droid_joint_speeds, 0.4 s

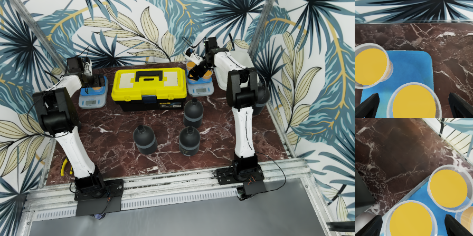R joints 5 132 114 -41 -24 -37, 558 -180 93, 41 46 -79, 76 -65 1, 80. L joints 7 121 91 -19 5 6, 556 365 90, 65 0 -76, 0 -100 0, 90. Camera -181 -28 852, 51 -4 -86, -10 -99 -2

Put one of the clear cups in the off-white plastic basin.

[0.00, -0.01, -0.01, 0.00, 0.00, 0.00, 0.12, 0.00, 0.00, 0.00, 0.00, 0.00, 0.00, 0.00]
